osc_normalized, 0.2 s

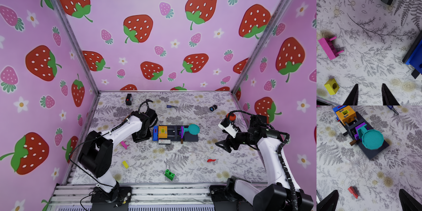R 232 -272 182, 41 53 -74, 78 -63 -1, 91. L 270 167 95, 10 14 -99, 34 -94 -9, 34. Camera -123 66 883, 64 0 -77, -1 -100 0

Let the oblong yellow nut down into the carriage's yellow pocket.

[0.000, 0.000, 0.000, 0.000, 0.000, 0.000, -1.00, -0.037, 0.095, -0.004, -0.034, 0.051, 0.061, 0.25]
